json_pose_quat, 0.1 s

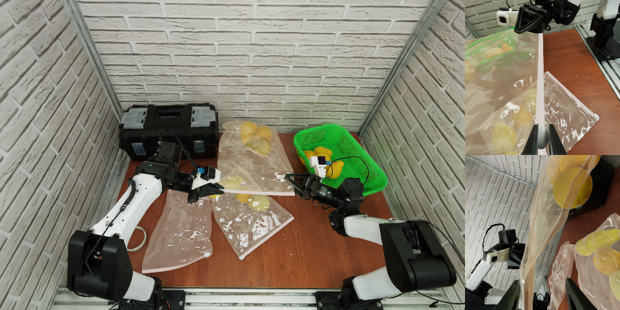R 326 -125 220, 43 90 5, 35 -11 -93, 48. L 274 101 236, 3 -91 -42, -99 4 -16, 10. Camera -120 64 895, 63 0 -78, 0 -100 1
{"right": {"position": [0.326, -0.125, 0.220], "rotation": [0.665, -0.689, 0.026, -0.287], "gripper": 0.048}, "left": {"position": [0.274, 0.101, 0.236], "rotation": [0.336, 0.551, -0.638, 0.419], "gripper": 0.010}}

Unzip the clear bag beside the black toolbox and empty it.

{"right": {"position": [0.323, -0.124, 0.224], "rotation": [0.667, -0.686, 0.014, -0.290], "gripper": 0.049}, "left": {"position": [0.279, 0.105, 0.231], "rotation": [0.325, 0.568, -0.633, 0.414], "gripper": 0.000}}
